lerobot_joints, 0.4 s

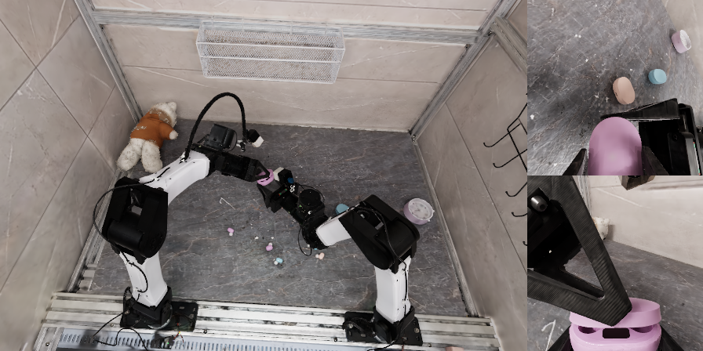R joints 40 119 45 70 -5 2, 390 31 116, 71 70 -8, 70 -72 -4, 59. L joints -18 108 79 -25 42 -3, 402 52 147, 19 -77 -60, -56 -59 58, 40. Camera -84 40 869, 55 1 -83, 5 -100 3
{"right_j1.pos": 40.1, "right_j2.pos": 119.3, "right_j3.pos": 44.6, "right_j4.pos": 69.9, "right_j5.pos": -5.3, "right_j6.pos": 2.2, "right_grip.pos": 63, "left_j1.pos": -18.2, "left_j2.pos": 107.9, "left_j3.pos": 78.9, "left_j4.pos": -25.4, "left_j5.pos": 41.9, "left_j6.pos": -3.0, "left_grip.pos": 43}

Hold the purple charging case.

{"right_j1.pos": 40.2, "right_j2.pos": 119.4, "right_j3.pos": 44.7, "right_j4.pos": 71.3, "right_j5.pos": -5.3, "right_j6.pos": 2.2, "right_grip.pos": 53, "left_j1.pos": -12.9, "left_j2.pos": 113.9, "left_j3.pos": 80.6, "left_j4.pos": -22.3, "left_j5.pos": 61.2, "left_j6.pos": -16.6, "left_grip.pos": 38}
